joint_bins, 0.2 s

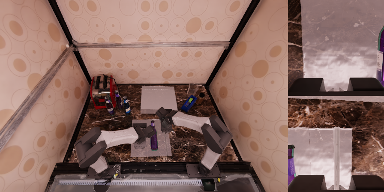R joints 41 102 63 -39 9 39, 240 -95 15, 25 1 -97, 2 -100 -1, 9. L joints -59 91 50 -42 -13 -59, 135 83 15, 26 0 -97, 2 -100 0, 10. Camera -125 62 876, 64 -1 -77, -1 -100 0

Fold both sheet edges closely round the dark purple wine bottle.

129 130 131 126 129 129 0 127 130 130 128 128 128 0
